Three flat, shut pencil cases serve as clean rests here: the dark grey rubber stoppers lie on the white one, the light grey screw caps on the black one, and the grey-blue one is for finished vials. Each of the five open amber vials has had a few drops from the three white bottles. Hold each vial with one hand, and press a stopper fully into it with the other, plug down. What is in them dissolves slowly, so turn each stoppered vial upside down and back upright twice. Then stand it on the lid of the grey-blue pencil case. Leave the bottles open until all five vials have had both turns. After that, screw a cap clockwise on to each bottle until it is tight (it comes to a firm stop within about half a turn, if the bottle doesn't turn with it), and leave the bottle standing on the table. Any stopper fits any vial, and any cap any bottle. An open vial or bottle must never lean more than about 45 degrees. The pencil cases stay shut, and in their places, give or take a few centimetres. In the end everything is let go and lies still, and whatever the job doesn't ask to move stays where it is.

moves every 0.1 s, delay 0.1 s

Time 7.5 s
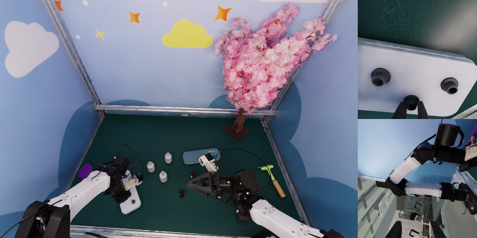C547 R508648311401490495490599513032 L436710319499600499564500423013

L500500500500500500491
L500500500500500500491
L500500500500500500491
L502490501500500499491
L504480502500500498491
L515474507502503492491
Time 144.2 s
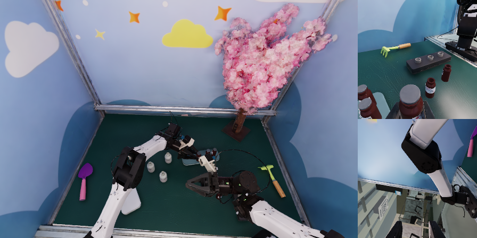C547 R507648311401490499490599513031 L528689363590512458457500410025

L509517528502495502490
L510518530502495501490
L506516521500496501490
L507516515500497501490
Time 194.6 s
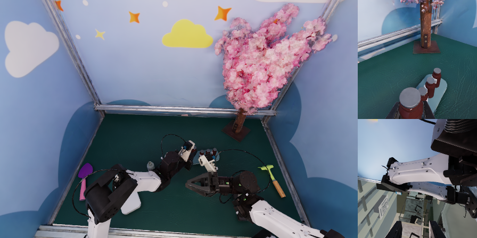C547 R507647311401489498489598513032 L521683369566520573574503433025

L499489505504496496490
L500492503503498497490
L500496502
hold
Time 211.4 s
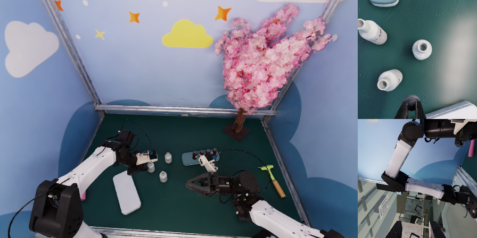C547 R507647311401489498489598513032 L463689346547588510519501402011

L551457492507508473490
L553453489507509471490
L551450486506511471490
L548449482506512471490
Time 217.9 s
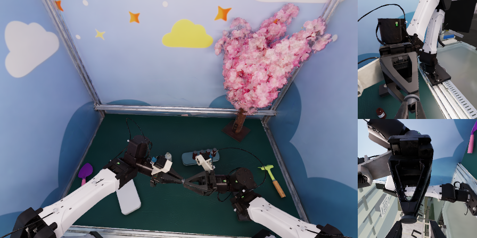C547 R505648312401491495491599510032 L505646313593515468466509406010

R499494501503501502500 L501504500
R496494500502500502500 L501504500
R495493500502500502500 L501504500
R496493500503500502500 L501503500
R496493500503500502500 L501503500
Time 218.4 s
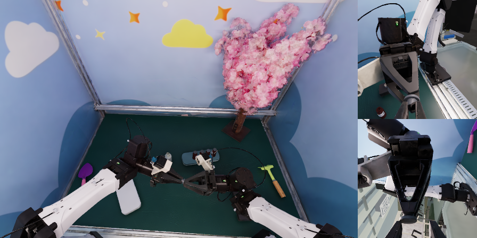C547 R505648312400491495491599510032 L504646313593516468467508406010

R496493500503500502500 L501503500
R497493500503500502500 L501503500
R497492500503500503500 L502503500
R497492500503501503500 L502502500
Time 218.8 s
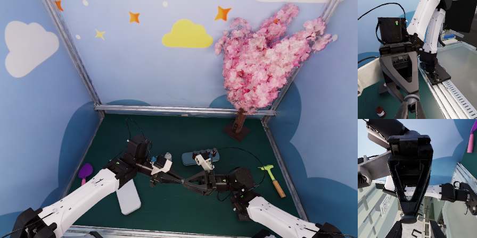C547 R505648312401491495491599510032 L504646313594516468467508406010

R497492500503501503500 L502502500
R497492500502501502500 L502502500
R497492500502501502500 L502502500
R497492500502501502500 L502502500
R497492500503501502500 L502502500
R497492500503501502500 L502502500
R497492500502501502500 L502502500
R501492500503502503500 L502502500
R504492500503503503500 L502502500
R506492500503504503500 L502502500
R506493500503504503500 L502502500
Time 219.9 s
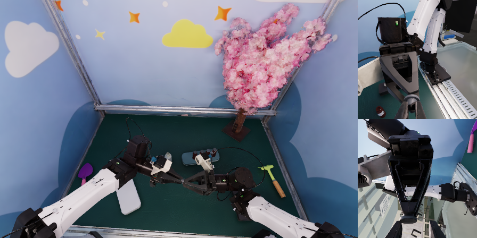C547 R505648312401491495491599510032 L504646313594516468467507406010

R506493501504504503500 L502502500
R502493501504503503500 L501503501
R499492501503501503500 L501503501
R496492501503500503500 L501503501
R495492501503500503500 L501503501
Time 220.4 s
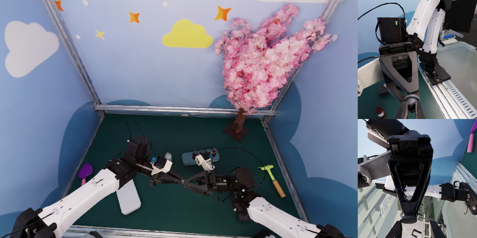C547 R505648312401491495491599510032 L504646313593516468466508406010

R495492500503500503500 L501502501
R496491499502500503500 L502502500
R497491499502501502500 L502502499
R497491499502501502500 L502502499
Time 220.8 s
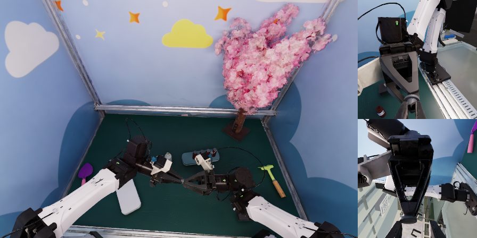C547 R505648312401491494491599510032 L504646313594516468467507406010

R497491499502501502500 L502502499
R497491499502501503500 L502502499
R497491499502501503500 L502502500
R497491499503501503500 L502502499
R497491499503501503500 L502502499
R497491499502501503500 L502502499
R497491499502501503500 L502502500
R497491499502501503500 L502502500
R497491499502501503500 L502502500
R501491500503502503500 L502502500
R504491500503503503500 L502502499
R506491500504504503500 L502502500
R506491500504504503500 L502502500
R505492501504504503500 L502502500
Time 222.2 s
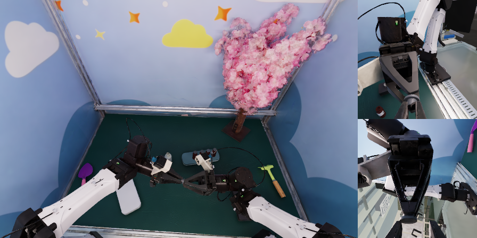C547 R505648312401492495491599510032 L504646313593516468467508406010

R501492501504503504500 L501503501
R498492501504501503500 L501503501
R495491500504500503500 L501503501
R495491500503500503500 L501503501
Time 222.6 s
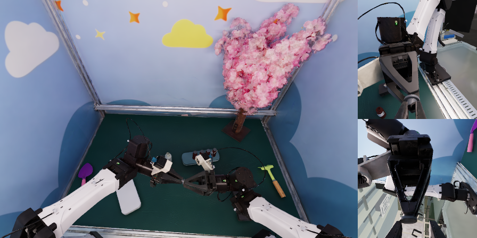C547 R505648312400492495491599510032 L504646313593516468467508406010

R495491500503500503500 L501503500
R496491499503500503500 L502502500
R496491499503500503500 L502502499
R496490499503500503500 L502502499
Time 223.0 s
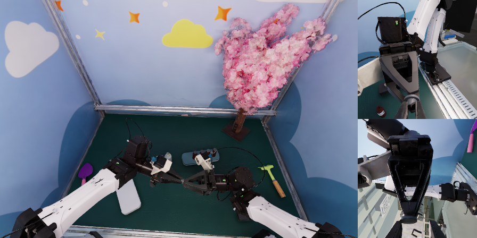C547 R505648312401492494491599510032 L504646313594516469467507406010

R496490499503500503500 L502502499
R496490499503501503500 L502502499
R496491499503501503500 L502502500
R496491499503501503500 L502502500
R496491499503501503500 L502502500
R496491499503501503500 L502502500
R496491500503501503500 L502502500
R496491499503501503500 L502502500
R496491500503501503500 L502502500
R500491500504502503500 L503502500
R503491500504503503500 L503502500
R506491500504504504500 L502502500
R506491500504504504500 L502502500
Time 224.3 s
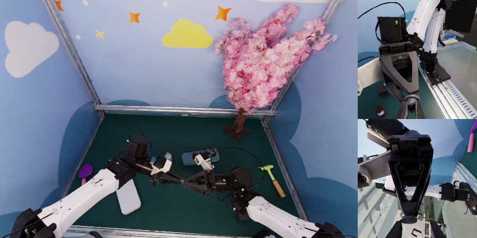C547 R505648312401492494491599510032 L504646313594516468467507406010

R505491500504504504500 L502503500
R502491501504503503500 L502503501
R498491500503501503500 L502503501
R495491500503500503500 L501503501
R495491500503500503500 L501503501
R495491500503500503500 L501503501
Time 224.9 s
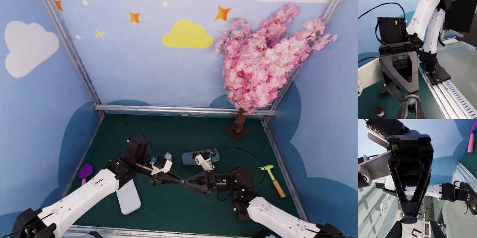C547 R505648312401491494491599510032 L504646313594516468467508406010

R496490499503500503500 L502503500
R496490499503500503500 L502502500
R496490499503500503500 L503502500
R496490499503500503500 L502502500
R496490499503500503500 L502502500
R496490499503500503500 L503502500
R496490499503500503500 L503502500
R496490499503501503500 L503502500
R496490499503501503500 L503502500
R496490499503501503500 L503502500
R496490499503500503500 L503502500
R496490499503500503500 L503502500
R500490499503502503500 L503502500
R503491500504503503500 L503502500
R506491500504504503500 L503502500
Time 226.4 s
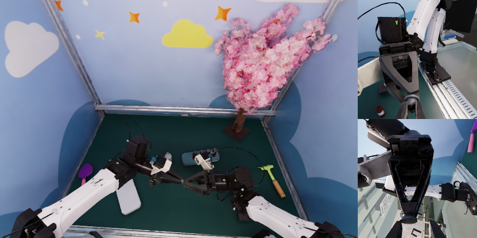C547 R505648312401491494491599510032 L504646313594516469467507406010

R506491500504504504500 L503502500
R505491501504504504500 L502502500
R501492501504503504500 L502503500
R498491500504502503500 L501503501
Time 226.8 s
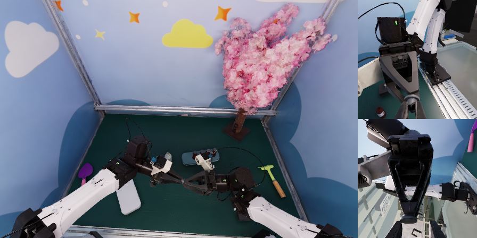C547 R505648312401492494491599510032 L504646313593516468467508406010

R495491500503500503500 L501503501
R495491500503500503500 L502503500
R495491500503500503500 L502503501
R496491500503500503500 L502503500
R496491499503501503500 L502503500
R496491499503501503500 L502503500
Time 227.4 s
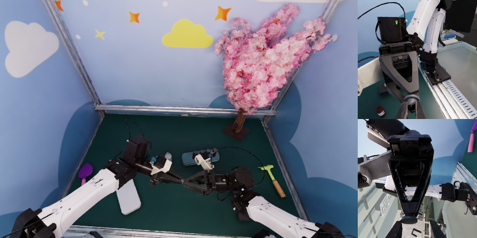C547 R505648312401491494491599510032 L504646313594516469467508406010

R496491499503501503500 L502503500
R496491499503501503500 L502502500
R496491499503501503500 L503502500
R496491499503501503500 L503503500
R496491499503501503500 L502503500
R496491499503501503500 L502502500
R496491499503501503500 L503502500
R496491499503501503500 L503502500
R496491500503501503500 L503503500
R500491500503502503500 L503503500
R504491500504503503500 L503502500
R506491500504504504500 L503502500
R506492500504504504500 L503503500
R505492501504504504500 L502503500
R502492501504503503500 L502503501
